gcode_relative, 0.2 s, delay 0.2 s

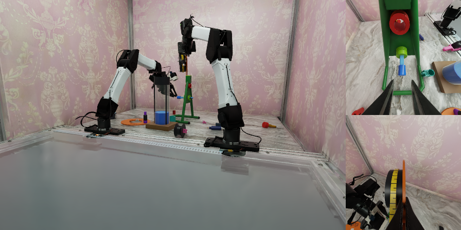R 443 19 413, 89 30 -33, 34 -94 8, 5. L 403 82 159, -11 -80 -58, -99 14 -1, 34. Camera -796 -343 273, 92 33 -19, 34 -94 0

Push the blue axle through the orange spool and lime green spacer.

T1 G91 G1 X0.0 Y0.0 Z0.0 A0.0 B0.0 C0.0 S0.0
T2 G91 G1 X-0.8 Y-4.0 Z-0.5 A-0.1 B-0.1 C0.0 S34.0
